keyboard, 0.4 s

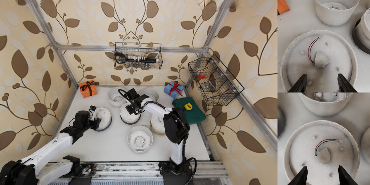R -39 744 491, -27 89 36, 79 -1 62, 54. L -288 750 404, 16 69 71, 97 0 -23, 54. Camera 863, 2 75 66, 100 -2 0

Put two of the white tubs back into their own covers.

R> d100 r2 s40 i8 e11 j4 L> x1
